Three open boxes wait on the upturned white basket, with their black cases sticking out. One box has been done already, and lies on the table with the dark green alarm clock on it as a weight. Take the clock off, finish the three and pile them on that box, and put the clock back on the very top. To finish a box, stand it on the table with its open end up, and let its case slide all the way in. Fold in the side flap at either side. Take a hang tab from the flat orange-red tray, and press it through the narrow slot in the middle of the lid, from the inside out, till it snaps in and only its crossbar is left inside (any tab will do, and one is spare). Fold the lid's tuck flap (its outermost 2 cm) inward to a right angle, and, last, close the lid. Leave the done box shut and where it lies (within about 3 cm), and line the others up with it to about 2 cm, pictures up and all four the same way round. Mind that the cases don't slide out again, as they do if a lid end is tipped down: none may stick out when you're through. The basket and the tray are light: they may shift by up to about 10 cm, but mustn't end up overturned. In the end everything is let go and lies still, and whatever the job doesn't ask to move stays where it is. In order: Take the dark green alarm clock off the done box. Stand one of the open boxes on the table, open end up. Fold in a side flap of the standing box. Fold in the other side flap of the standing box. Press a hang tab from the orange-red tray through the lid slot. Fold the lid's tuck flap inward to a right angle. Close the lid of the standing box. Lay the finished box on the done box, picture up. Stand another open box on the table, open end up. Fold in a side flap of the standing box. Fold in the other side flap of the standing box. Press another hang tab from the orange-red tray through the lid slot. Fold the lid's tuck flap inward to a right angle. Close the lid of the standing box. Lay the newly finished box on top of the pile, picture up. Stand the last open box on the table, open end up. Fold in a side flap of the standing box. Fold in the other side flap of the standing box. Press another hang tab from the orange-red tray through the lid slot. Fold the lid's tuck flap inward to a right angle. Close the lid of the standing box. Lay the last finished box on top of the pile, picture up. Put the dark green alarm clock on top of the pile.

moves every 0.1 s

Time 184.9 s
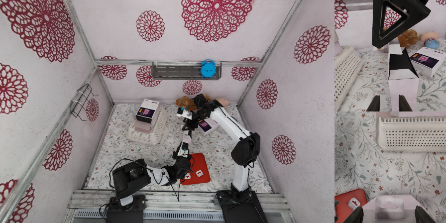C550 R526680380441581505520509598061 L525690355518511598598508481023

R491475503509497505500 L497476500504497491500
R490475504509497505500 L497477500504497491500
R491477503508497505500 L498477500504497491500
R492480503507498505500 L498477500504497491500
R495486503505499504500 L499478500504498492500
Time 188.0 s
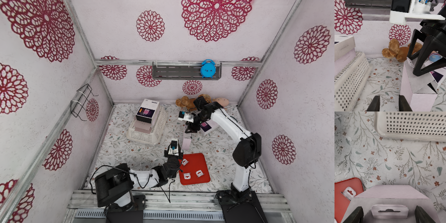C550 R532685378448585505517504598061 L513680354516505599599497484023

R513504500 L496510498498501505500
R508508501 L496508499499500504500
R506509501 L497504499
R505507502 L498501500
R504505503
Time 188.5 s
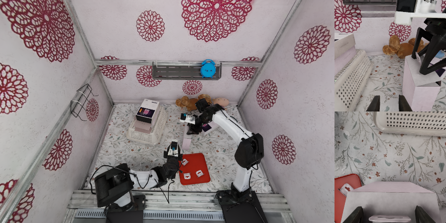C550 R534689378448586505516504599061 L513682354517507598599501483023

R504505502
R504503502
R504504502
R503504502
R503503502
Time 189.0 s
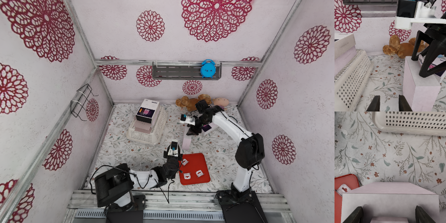C550 R534691378448585506516503599061 L512683354517507598599502483023

R504503501
R504503501
R504503500
R504503500
R504503500
R504502500
R504502500
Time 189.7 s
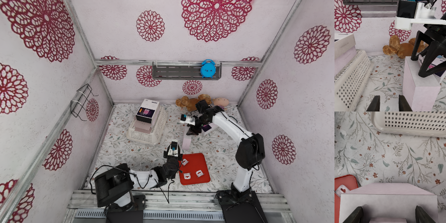C550 R534691379447585507516502599061 L512682354517507598599501483023

R504502500
R503502499
R502502499
R502502498
R502502498
R502502499
R502502499
R502502499
R502502499
R502502499
R501502499
R501502500
R501502500
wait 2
R501495499 L488497508499502500500
R500489499 L476494517499504500500
R500483499 L467491523499505500500
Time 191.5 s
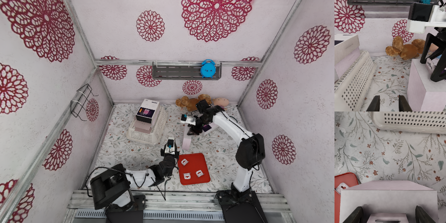C550 R536691378450586506517503598061 L506681358515506599599499485023

R499483501 L480493515499507501500
R501478502503502504500 L486497513497510503495
R505476501504504507500 L485501515496511504495
R507474500505506508500 L481501516496511504500
R512472495506509511500 L478500518496511504500
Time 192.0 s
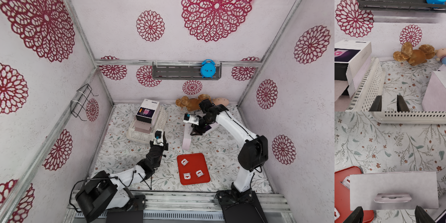C550 R541688375452587507522505597061 L493676367518506598598497482019

R514472492507512513500 L481500517496513504500
R511475494507511514500 L486502515496512504500
R505477497509512515500 L485500515496513504495
R498480500510513517500 L485497517497514503495
R495483500510512516500 L487492516498513502500
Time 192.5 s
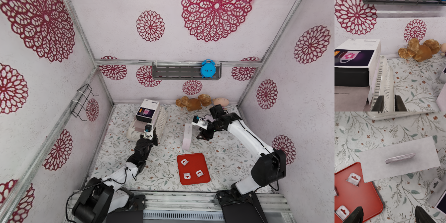C550 R550686368449584518539504592061 L479677375524512596597499476015

R491483502511512517500 L486485519499513501500
R488482505512513517500 L487483520500514501500
R487485504512513516500 L486484521500514501500
R485485505513513516507 L482489522499513501495
R484485506515514515507 L483491522498514502495
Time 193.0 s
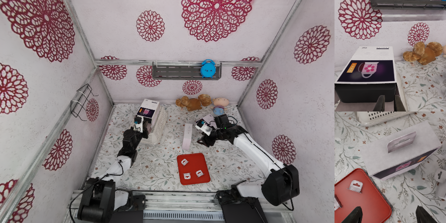C550 R552689362446578531555505583066 L467673384531512594595498469011

R483486505515514515505 L481490523498514502500
R484481510514510513500 L490490517499512501500
R484480512515511513500 L490491516499512501500
R484481511515512513500 L486492518498512501500
R484485504515513513500 L479490524498512501500
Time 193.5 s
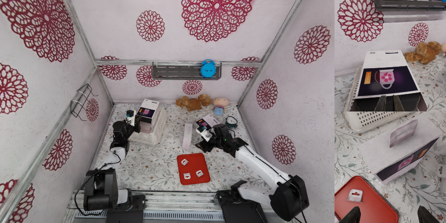C550 R551694358447573544567503574068 L456669392539514591592498461010

R485481507514511512500 L482492519499510501500
R485478509516512513506 L486495519498512501500
R485480508517514513506 L485498521498513502500
R485483503517515514500 L480497526498514502500
R486483502518518515500 L476501528497515502500
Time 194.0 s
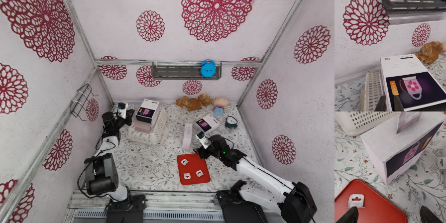C550 R549698353452567557576499565074 L445667402547515587588499453010

R487481503519521516500 L480506528496518502500
R488477507517517515500 L491507521496516501500
R489476507518519516506 L499517520495519501495
R489476506519521517506 L505526520494522502495
R488479501519520517506 L509531522495524503495
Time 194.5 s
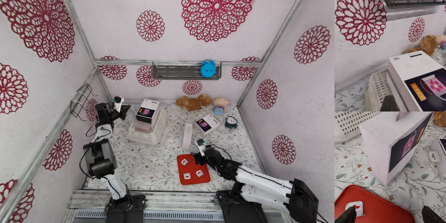C550 R547703349462557573586493550079 L439670414561520577578500438000

R489478502518519517500 L514536517494522502500
R492476506516518517500 L516534508494519501500
R492475507514515516500 L516525504496516501500
R491477505513513516500 L514519503498514501504
R491479503512512515500 L514515503498513500500
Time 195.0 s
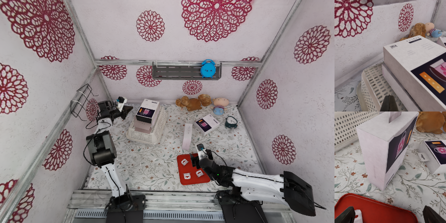C550 R547704347473546585593490535081 L440680418572525565567500426000

R490481501510510514500 L514515503498512499500
R491481501509509514500 L514515503497511499500
R491481501509508514500 L514514502497510499500
R490483501508507513500 L513513502497509499500
R490485500508507512500 L513513501497509498500
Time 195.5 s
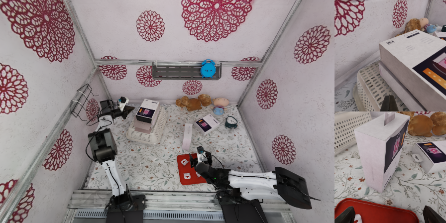C550 R546704346480539590596490526081 L442684420576527559561501421000

R490485500507506512500 L513512501497508498500
R490484501506504512500 L511510500497507497500
R490483502505503513500 L510507498497505497500
R490483502504501512500 L509505498498505497500
R489484501504500511500 L509504499498504497500
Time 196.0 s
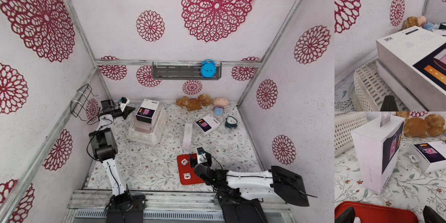C550 R547704346483536592597491522081 L443686421578528556559501419000

R489485501503500511500 L509504499498504497500
R490486501503500510500 L508503499498504497500
R492489501502500508500 L505503500499503498500
R494491501502500506500 L502501500
R496494501501500504500
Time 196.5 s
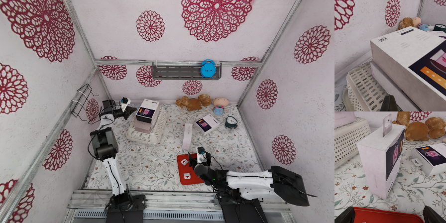C550 R545701346480532593598498522081 L445687420580527553555498417000

R497496501
R498498500
hold
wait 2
R494502505502505500500
R489506510504510500500
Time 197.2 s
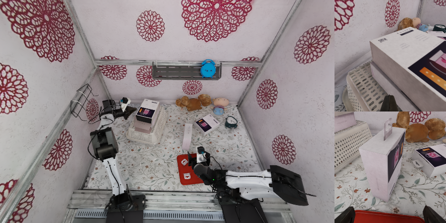C550 R543701347482531593598498520081 L445686420581527553555498417000

R485509514507515500500
R485506515509517502500
R485502517511520504500
R486501518512521505500
R489503524511521504500
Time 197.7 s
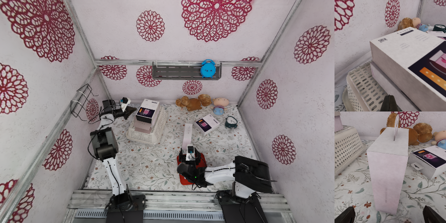C550 R534705353501522597600496499081 L445686420581527553555498417000

R494505527510520502500
R501503522507515501500
R508501522505510500500
R512500520503506499500
R510502520502504497500
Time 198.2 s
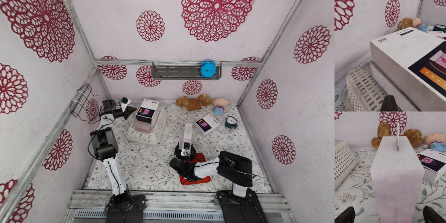C550 R531705362514515598599503485081 L445686420581527553555498417000

R509505514500502495500
R507507511499500495494
R506507510498500495494
R506509511498499495500
R506511511497499494500
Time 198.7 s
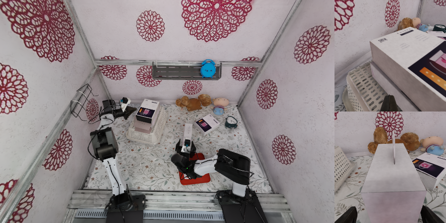C550 R533703366517512598598503482076 L445686420581527553555498417000

R504512511497498494500
R504511510497498495500
R503511508497498495500
R503511506497497495494
R502510503497497495494
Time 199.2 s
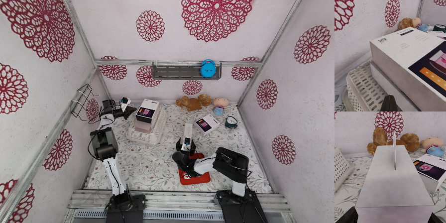C550 R533703369518512598598503482072 L445686420581527553555498417000

R503511502496498495488
R503512502496498495488
R504512502496498495488
R503511501497498495488
R503510500497498496488
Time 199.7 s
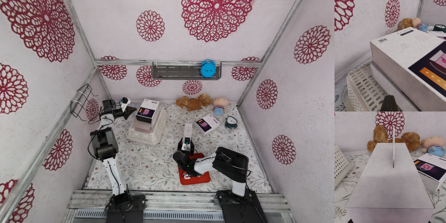C550 R534705369517514598599500483052 L445686420581527553555498417000

R501506499498499497488
R500503500499499499488
R500503500499499499494
R500503500499499499494
R500503500499500499494
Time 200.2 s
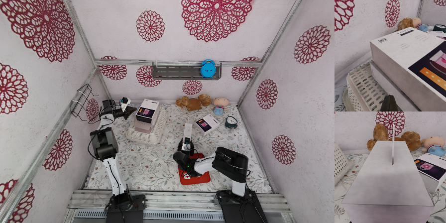C550 R534705369517514598599500483050 L445686420581527553555498417000

R501503500499500499504
R501502500
R501502499
R501502500
R501502500
R501502500
R501502500
R501502500
R501502500
R500502500
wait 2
R502478498
R502454496
R506432491500499498500
R507414488503500501500
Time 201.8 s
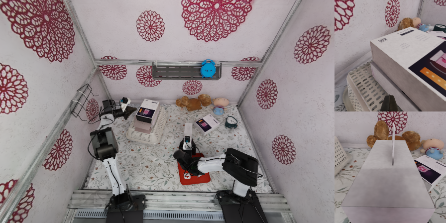C550 R536699367515520597599489487050 L445686420580527553555498417000

R503425492506502506500
R505436495506499500500
R507450497505495491500
R510456499505492485500
R510455500506490485500
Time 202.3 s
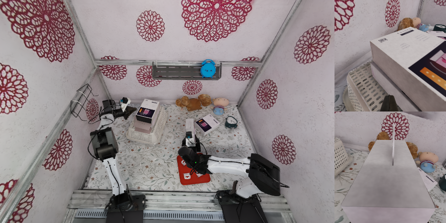C550 R539686365510522597596474496050 L445686420580527553555498417000

R510457504507489485500
R507457506508489486500
R505458507509488487500
R503457507511487487500
R503457507512487488500
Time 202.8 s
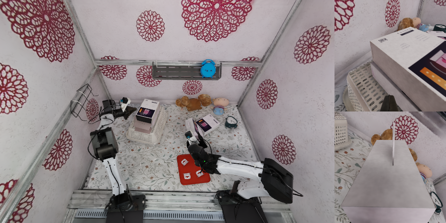C550 R545686367501526596582444515050 L445686420580527553555498417000

R503456508513486488500
R503455509514486489500
R503454510515486489500
R503453510517485489500
R503452511518485489500
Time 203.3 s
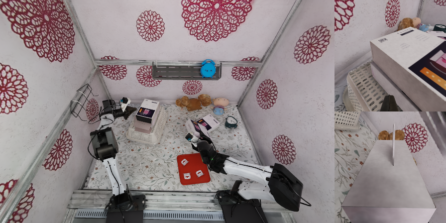C550 R550687369490531595557424531050 L445686420580527553555498417000

R505451512519484489500
R505450514520484489500
R507449516522483489500
R509448518523483489500
R512449521524483490500
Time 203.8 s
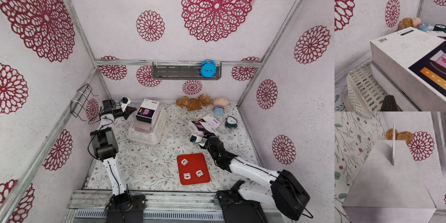C550 R558690374481536591530413540050 L445686420580527553555498417000

R514447523526483490500
R513446525527484493500
R512445525527484494500
R510446526527485495500
R510448527527486495500
